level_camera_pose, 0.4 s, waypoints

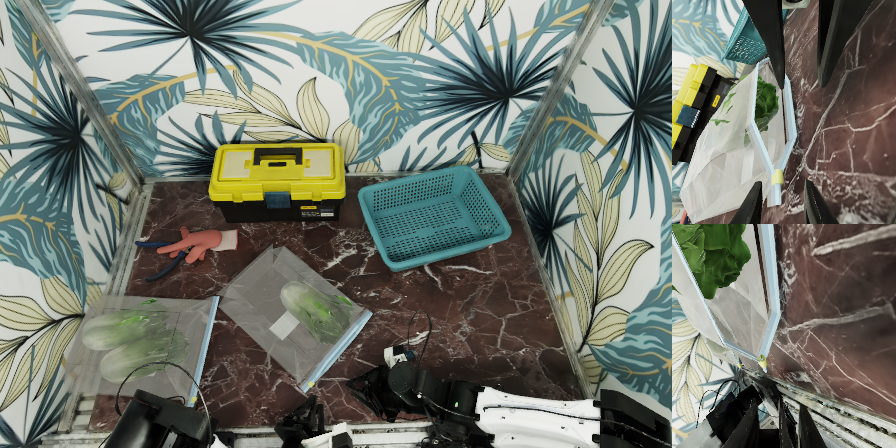R 44 920 201, -77 59 25, 45 77 -45, 27. L -37 930 169, 35 31 88, 42 79 -44, 27. Camera 996, 0 83 56, 100 -1 0
R511730300423559525545577455027 L491732292535531588542579456027

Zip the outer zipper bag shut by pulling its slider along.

R509729300424559528543578454028 L491732292535531588542579455029
